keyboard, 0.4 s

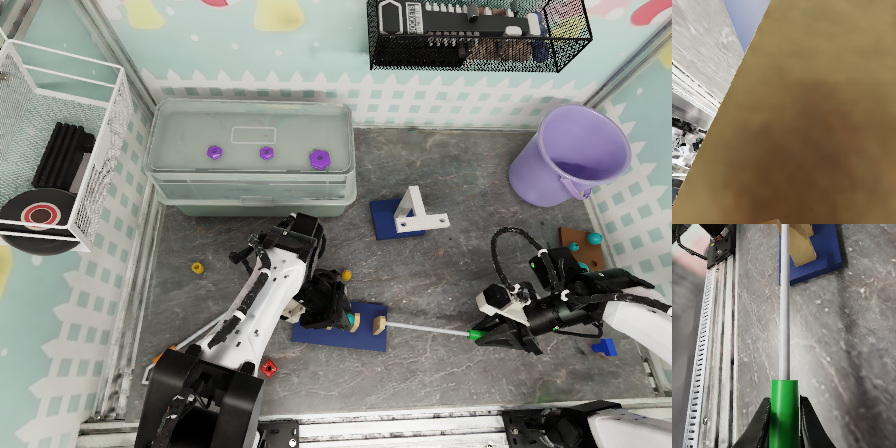R 332 667 60, -72 65 -24, 10 45 89, 19. L 61 661 92, 61 73 -31, 14 28 95, 25. Camera 750, 6 91 40, 100 -7 0

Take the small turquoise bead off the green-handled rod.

R> f1 x19 L> x25
